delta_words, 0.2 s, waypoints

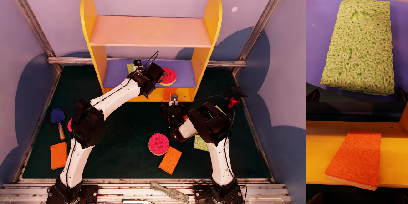R 125 839 560, -3 37 93, 100 -2 4, 94. L -58 692 589, -26 68 69, 95 5 30, 96. Camera 857, 2 82 57, 100 -3 0

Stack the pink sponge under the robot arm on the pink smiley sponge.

R right 15 up 13 near 21 tipnear 5 ccw 4 tipright 5 open 1 L left 28 up 42 near 26 tipaway 5 ccw 5 tipright 1 open 1
